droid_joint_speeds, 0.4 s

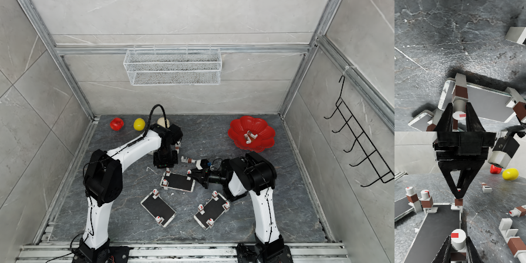R joints 22 126 34 81 -55 -7, 321 -26 54, 21 97 -10, 98 -21 -2, 17. L joints -34 122 102 -72 0 -40, 340 78 72, -2 1 -100, 12 -99 -2, 13. Camera -122 -57 879, 65 0 -76, -1 -100 0

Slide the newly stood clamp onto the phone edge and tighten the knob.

[0.00, 0.00, 0.00, -0.01, 0.00, 0.00, 1.00, 0.00, 0.00, 0.00, 0.01, -0.02, 1.93, 1.00]
